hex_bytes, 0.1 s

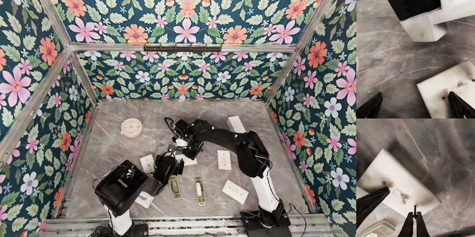R 84 869 431, 1 100 -2, 57 1 82, 5. L -13 886 426, 23 54 81, 96 -1 -27, 91. Camera 923, 1 79 61, 100 -2 0

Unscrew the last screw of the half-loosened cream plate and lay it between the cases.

804806808800800800FFF85D80B7FD7E58587D8002
